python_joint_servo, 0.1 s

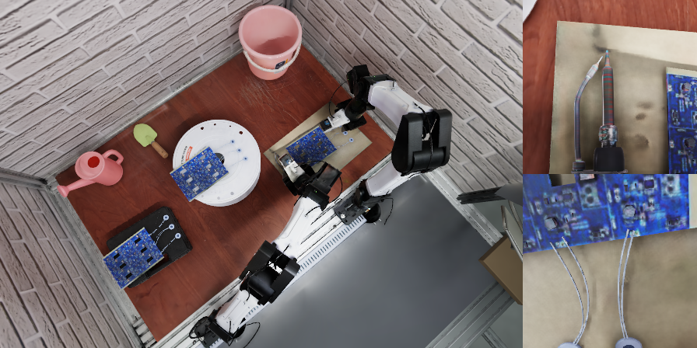R joints -30 97 62 -56 -6 -106, 255 -435 52, 2 9 -100, 97 -24 0, 35. L joints -74 136 104 -35 -38 -70, 240 -177 40, 67 -13 -73, -1 -99 17, 48. Camera 145 41 918, 17 -14 -98, -63 -78 0
right.servo_j([-0.516, 1.696, 1.082, -0.969, -0.097, -1.854])
right.gripper.move(0.035)
left.servo_j([-1.300, 2.368, 1.815, -0.611, -0.665, -1.216])
left.gripper.move(0.048)

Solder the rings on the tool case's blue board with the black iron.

left.servo_j([-1.298, 2.386, 1.798, -0.577, -0.657, -1.216])
